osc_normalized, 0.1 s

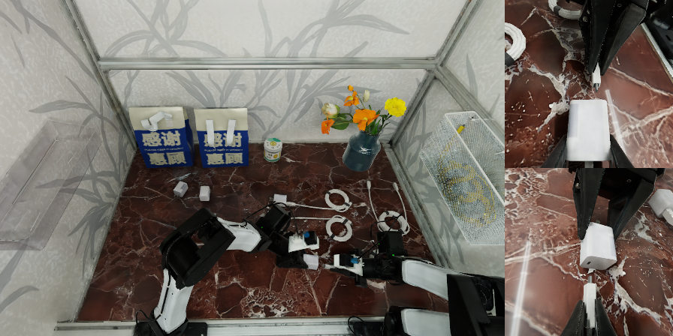R 184 -177 24, 22 79 -57, 97 -13 19, 11. L 207 -86 22, -21 -78 -59, -98 13 18, 35. Camera -111 84 875, 63 -1 -77, 0 -100 1

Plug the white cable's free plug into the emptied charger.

[-0.003, 0.005, -0.003, -0.003, -0.004, -0.001, 1.00, 0.000, 0.000, 0.000, 0.000, 0.000, 0.000, 1.00]
